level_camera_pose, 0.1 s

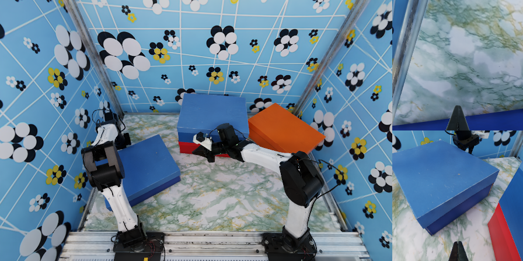R -4 726 462, -89 44 9, 11 2 99, 0. L -390 814 554, -10 96 26, 94 0 35, 0. Camera 885, 0 77 63, 100 0 0
R499682365411544509511502599000 L403703389490596526594500535000

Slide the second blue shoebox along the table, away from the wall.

R494683364410543502503502600000 L409702381492597523595500532000
